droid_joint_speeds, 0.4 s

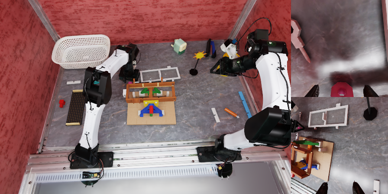R joints -13 84 87 -76 -32 -10, 309 -285 243, 37 44 -82, 11 -90 -43, 30. L joints -23 138 120 -71 0 -9, 429 116 25, 0 0 -100, -25 -97 0, 59. Camera -133 34 831, 49 0 -87, -5 -100 -2

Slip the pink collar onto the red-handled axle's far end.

[0.00, 0.00, 0.00, 0.00, 0.00, 0.00, 0.65, 0.00, 0.01, 0.01, -0.01, 0.00, 0.00, 0.33]
